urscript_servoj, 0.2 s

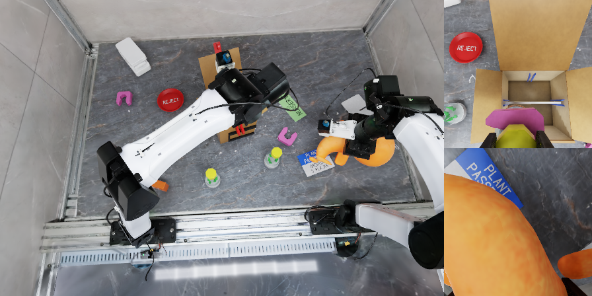R joints -4 73 54 -66 2 -77, 220 -324 127, 11 -4 -99, 95 -29 11, 73. L joints -54 110 108 -75 -36 -65, 319 32 235, 59 18 -79, 27 -96 -1, 31. Camera -21 53 804, 34 0 -94, -5 -100 -2
servoj([-0.0633, 1.2655, 0.9480, -1.1437, 0.0291, -1.3458]) # right
rq_move(57) # right
servoj([-0.9472, 1.9165, 1.8908, -1.3023, -0.6264, -1.1332]) # left
rq_move(172) # left

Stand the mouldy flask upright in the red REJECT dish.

rq_move(169) # right
servoj([-0.9453, 1.9140, 1.9099, -1.3042, -0.6444, -1.1245]) # left
rq_move(255) # left
